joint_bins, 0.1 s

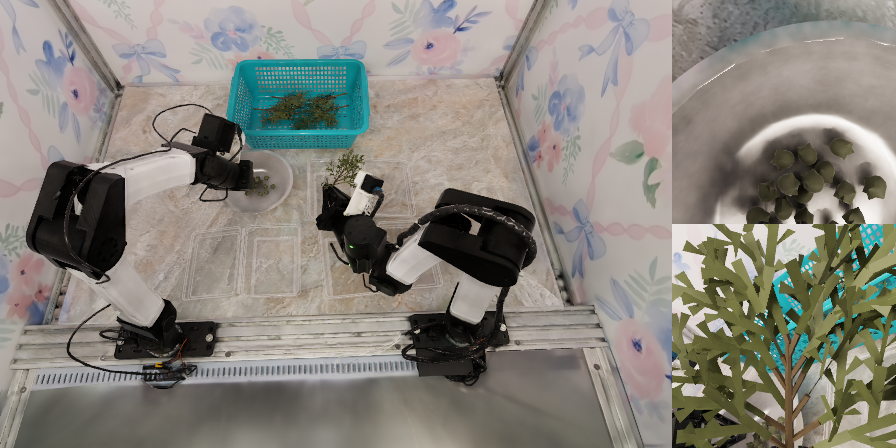R joints 60 97 20 72 40 43, 278 -43 136, 94 34 -8, 21 -74 -64, 7. L joints -20 98 58 -21 1 -14, 370 164 51, 42 -19 -88, -15 -98 14, 13. Camera -169 -39 838, 46 -2 -89, -4 -100 0

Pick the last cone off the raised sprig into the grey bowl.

128 128 128 128 128 128 0 128 128 127 129 128 128 66
